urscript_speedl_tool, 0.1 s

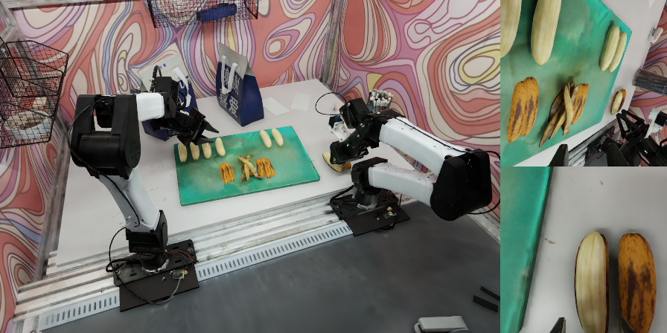R 278 658 757, -17 88 44, 93 0 36, 39. L -120 564 763, 65 65 39, 51 -75 41, 30. Camera 709, -1 67 74, 100 1 0

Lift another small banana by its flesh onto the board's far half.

speedl(in_tool([-0.027, -0.002, 0.045, 0.00, 0.00, 0.00]), a=5) # right
rq_move(146) # right
speedl(in_tool([0.019, 0.003, -0.019, -0.41, 0.15, -0.13]), a=5) # left
rq_move(170) # left
